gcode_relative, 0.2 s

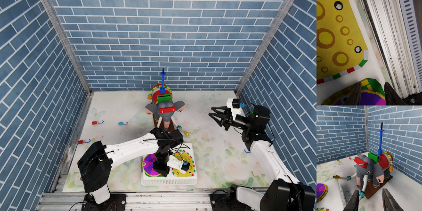R 324 -207 301, 51 86 -5, 86 -51 0, 34. L 112 14 112, -27 -17 -95, -92 35 20, 36. Camera -123 63 882, 64 -2 -77, -1 -100 1

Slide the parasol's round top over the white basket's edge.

T1 G91 G1 X0.0 Y0.0 Z0.0 A0.0 B0.0 C0.0 S34.8
T2 G91 G1 X0.0 Y0.0 Z0.0 A0.0 B0.0 C0.0 S36.3
